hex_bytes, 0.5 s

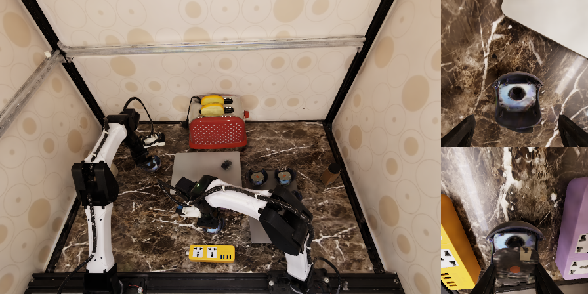R -61 834 308, 2 100 3, 15 -3 99, 41. L -347 825 583, 16 99 6, 43 -1 -90, 92. Camera 903, -3 79 61, 100 3 0

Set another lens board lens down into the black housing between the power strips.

7D680C856800800800AB4800800800800800800014
